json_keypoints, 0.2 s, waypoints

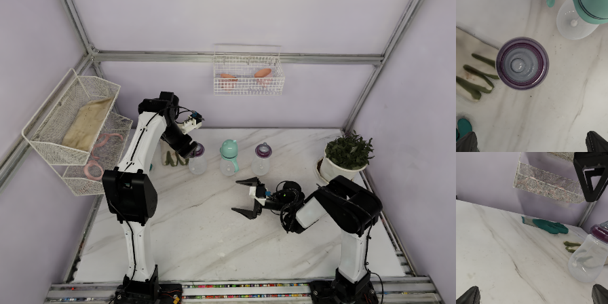R 285 23 127, 20 98 -1, 93 -19 31, 92. L 440 214 207, 25 -23 -94, -70 -71 -1, 89. Camera -143 82 870, 65 -3 -76, -2 -100 2
{"right": {"points": [261.2, -95.0, 128.3, 232.6, 33.0, 109.5, 337.3, 12.2, 144.8]}, "left": {"points": [409.8, 241.4, 319.5, 401.4, 174.9, 206.0, 478.1, 252.3, 207.3]}}

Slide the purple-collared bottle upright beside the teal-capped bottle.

{"right": {"points": [261.1, -95.0, 128.0, 232.3, 33.1, 109.1, 337.6, 12.1, 144.8]}, "left": {"points": [382.4, 247.3, 338.2, 373.1, 179.2, 225.5, 451.2, 256.4, 225.9]}}
